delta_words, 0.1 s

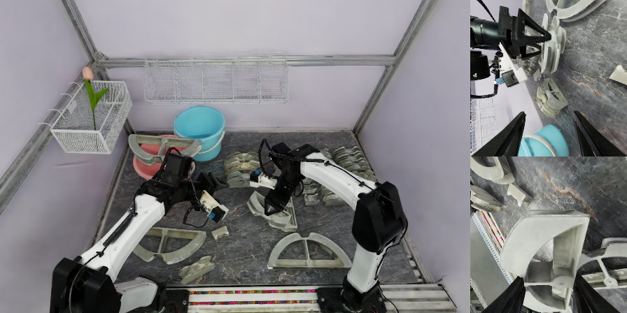R 123 741 385, -36 90 -23, 45 38 81, 59. L -44 664 397, 72 62 32, -47 77 -43, 65. Camera 864, 0 77 64, 100 0 0

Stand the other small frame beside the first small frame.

R left 26 up 9 away 6 tipnear 5 cw 3 tipleft 5 close 41 L right 11 down 14 near 2 tipaway 5 cw 3 tipright 2 open 1
